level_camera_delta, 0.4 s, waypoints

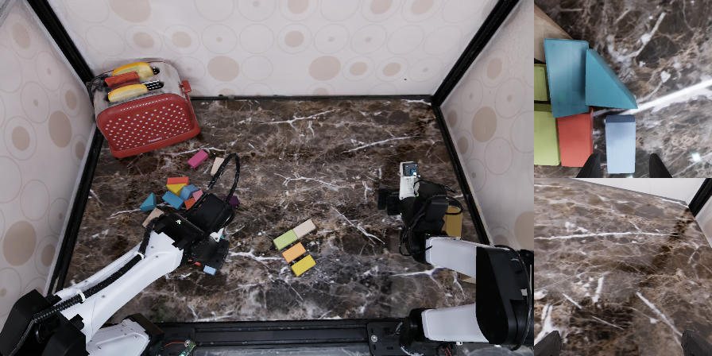R 377 773 398, 10 49 87, 98 -19 0, 93. L -124 780 210, 9 98 15, 94 -4 -34, 37. Camera 836, 1 88 48, 100 -1 0

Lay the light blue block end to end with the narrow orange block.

L493539487482500510499
